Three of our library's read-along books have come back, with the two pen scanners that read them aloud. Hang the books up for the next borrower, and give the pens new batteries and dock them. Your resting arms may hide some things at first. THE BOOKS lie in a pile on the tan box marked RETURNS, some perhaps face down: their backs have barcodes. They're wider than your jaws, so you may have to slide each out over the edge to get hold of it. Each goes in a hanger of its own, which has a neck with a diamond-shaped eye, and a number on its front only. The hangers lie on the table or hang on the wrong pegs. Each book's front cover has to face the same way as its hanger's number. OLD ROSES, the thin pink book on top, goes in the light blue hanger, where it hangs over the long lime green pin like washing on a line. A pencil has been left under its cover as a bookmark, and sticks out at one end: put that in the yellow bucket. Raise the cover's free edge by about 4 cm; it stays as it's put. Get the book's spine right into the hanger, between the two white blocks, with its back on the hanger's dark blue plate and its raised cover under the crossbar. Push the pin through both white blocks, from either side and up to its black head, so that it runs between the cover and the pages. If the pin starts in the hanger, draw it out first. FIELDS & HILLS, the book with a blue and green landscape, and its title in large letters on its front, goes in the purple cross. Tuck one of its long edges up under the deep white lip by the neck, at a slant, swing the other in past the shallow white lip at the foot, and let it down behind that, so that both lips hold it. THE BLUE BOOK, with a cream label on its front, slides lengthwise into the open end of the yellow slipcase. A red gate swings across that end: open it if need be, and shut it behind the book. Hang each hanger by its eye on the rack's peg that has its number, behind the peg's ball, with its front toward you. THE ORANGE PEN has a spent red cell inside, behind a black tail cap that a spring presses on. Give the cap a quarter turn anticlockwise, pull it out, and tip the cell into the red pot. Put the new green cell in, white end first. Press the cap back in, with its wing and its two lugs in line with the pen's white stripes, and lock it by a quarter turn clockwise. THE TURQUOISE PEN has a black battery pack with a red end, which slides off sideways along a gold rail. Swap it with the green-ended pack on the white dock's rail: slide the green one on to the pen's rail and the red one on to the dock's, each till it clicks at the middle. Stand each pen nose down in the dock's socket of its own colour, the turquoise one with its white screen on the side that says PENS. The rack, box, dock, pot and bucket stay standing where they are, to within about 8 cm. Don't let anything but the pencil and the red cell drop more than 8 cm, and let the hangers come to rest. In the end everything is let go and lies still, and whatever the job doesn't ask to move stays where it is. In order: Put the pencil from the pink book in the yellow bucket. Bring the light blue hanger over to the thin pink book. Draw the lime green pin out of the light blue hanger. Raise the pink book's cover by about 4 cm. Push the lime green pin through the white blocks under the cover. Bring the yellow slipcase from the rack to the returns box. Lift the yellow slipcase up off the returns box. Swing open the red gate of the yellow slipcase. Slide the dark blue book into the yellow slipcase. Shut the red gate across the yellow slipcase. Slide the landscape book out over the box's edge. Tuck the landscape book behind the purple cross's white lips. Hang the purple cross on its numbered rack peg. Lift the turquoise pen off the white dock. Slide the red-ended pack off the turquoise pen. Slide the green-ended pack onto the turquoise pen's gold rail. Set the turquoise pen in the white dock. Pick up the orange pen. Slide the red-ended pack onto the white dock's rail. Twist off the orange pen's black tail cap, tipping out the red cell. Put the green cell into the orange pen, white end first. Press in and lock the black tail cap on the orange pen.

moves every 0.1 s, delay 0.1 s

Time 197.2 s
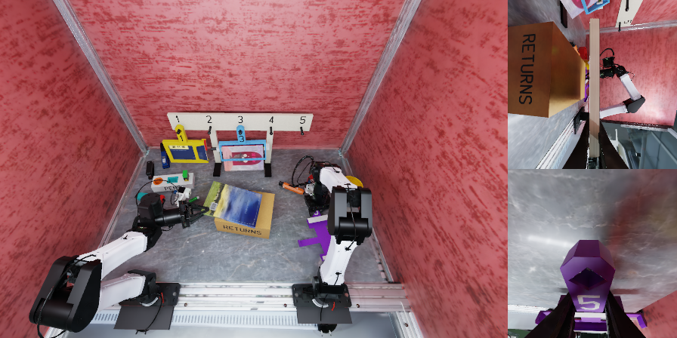C551 R567710356503599483599500517034 L459675343594515531517402494011

R493480497501527502490 L516477515539498514490
R493477494501527502490 L514475516540497514490
R493474494501527502490 L514471516542496514490
R492471493502527502490 L514469516544496514490
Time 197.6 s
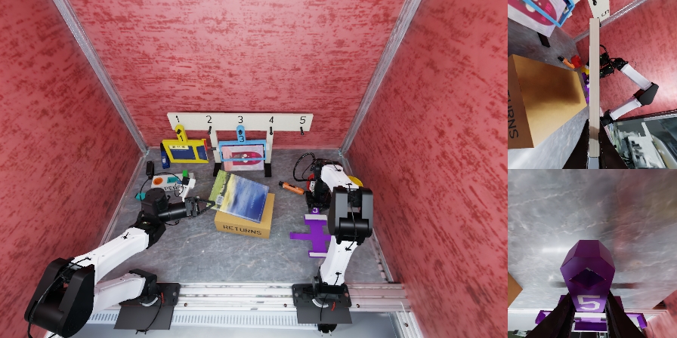C551 R566707356499599483600500492034 L465668346593514533527412460011

R492469494502526502490 L514468515544496514490
R493469492502526502490 L514469515545495514490
R493470491502527502490 L514470516545495515490
R493470491502527502490 L515474516545495516490
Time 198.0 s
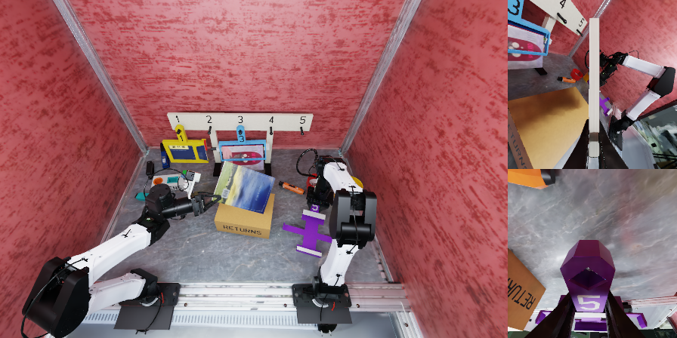C551 R564701356495599485595500468034 L471660348592511537536438430011

R493470491501527502490 L515476517544494517490
R493471493502527502490 L515481517543494518490
R494473493502528502490 L514485516542494519490
R495474492501528502490 L514487517542494520490
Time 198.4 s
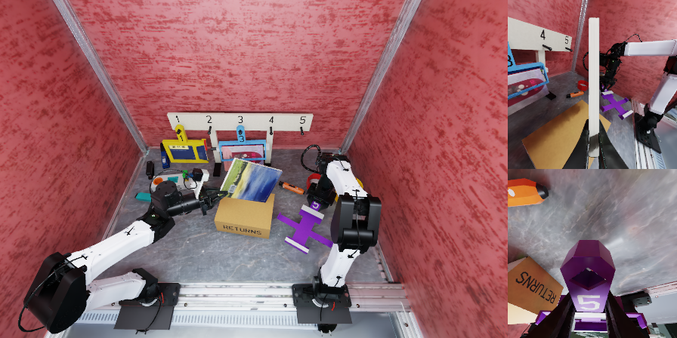C551 R563695355491599488583501445034 L477655350591510540542476412011

R496475494501529502490 L514488517543494521490
R496476496502530502490 L515488517544493522490
R496477496502531502490 L516488517545493523490
R496477497502532501490 L516487517546493524490
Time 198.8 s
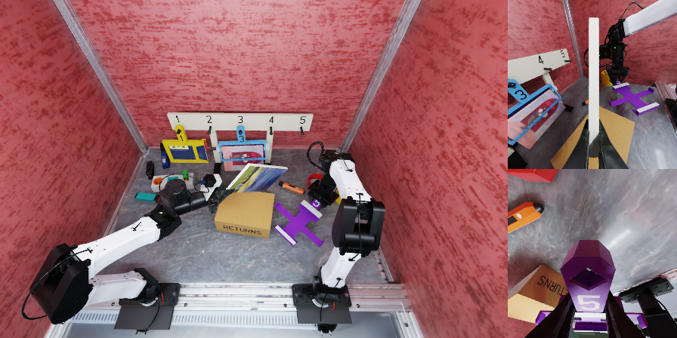C551 R563690354488599491565501424034 L483654352589512545542518411011

R497477499502533501490 L516486518547493525490
R497478500503533501490 L516485518547493525490
R497478500503534501490 L516484517547493525490
R497478500503534501490 L517483516547493525490
